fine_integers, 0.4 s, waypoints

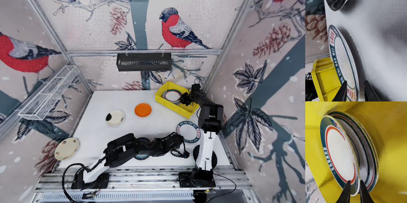R 568 -295 71, 52 45 -73, -57 -44 -69, 16. L 242 -259 21, 49 -70 -52, -29 43 -86, 28. Camera -52 -56 795, 64 0 -77, -1 -100 -1
56804,-29491,7123,-21792,10468,-3786,1650,24198,-25915,2131,-7445,23865,-13407,2760

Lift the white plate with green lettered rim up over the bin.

53794,-30460,11123,-21988,10816,-3863,1584,24598,-25919,1931,-7487,23808,-13524,0
